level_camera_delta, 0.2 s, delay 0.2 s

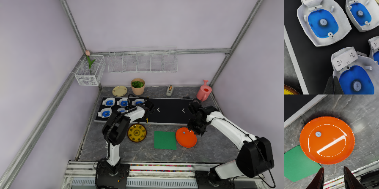R 319 775 320, -1 100 -1, 82 0 -57, 31. L -88 826 483, -46 77 44, 44 -23 87, 3. Camera 894, -2 76 65, 100 3 0

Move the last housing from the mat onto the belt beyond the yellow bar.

R500500500500500500501 L499525492495499499497
